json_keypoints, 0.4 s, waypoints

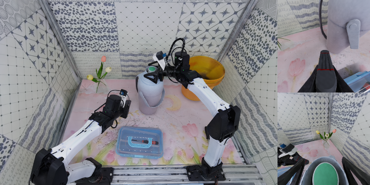R 450 6 368, 32 93 -20, 95 -32 1, 86. L 327 138 199, 73 -32 -60, -41 -91 0, 26. Camera -133 69 885, 63 -1 -77, -1 -100 0
{"right": {"points": [411.9, -105.7, 392.5, 399.7, 22.5, 367.8, 499.7, -11.3, 368.5]}, "left": {"points": [239.1, 177.4, 270.6, 317.9, 117.5, 198.9, 336.5, 159.3, 199.1]}}

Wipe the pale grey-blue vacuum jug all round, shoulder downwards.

{"right": {"points": [406.1, -122.4, 420.4, 393.8, 8.0, 409.1, 495.2, -26.7, 407.2]}, "left": {"points": [254.9, 208.7, 353.3, 317.0, 135.9, 279.1, 337.6, 161.0, 278.9]}}
